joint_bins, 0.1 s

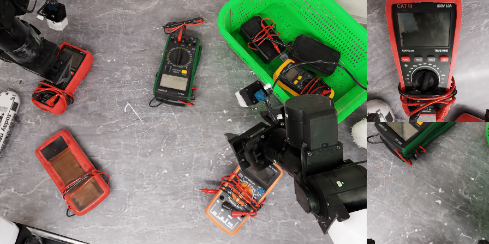R joints 28 89 64 -27 -12 -14, 347 -77 154, 44 48 -76, 73 -68 -1, 79. L joints 10 111 96 -71 1 20, 381 367 118, 7 -1 -100, -17 -98 0, 87. Camera 153 3 750, 28 7 -96, 25 -97 0

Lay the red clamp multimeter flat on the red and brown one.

128 128 128 128 128 128 226 128 128 127 129 128 128 255
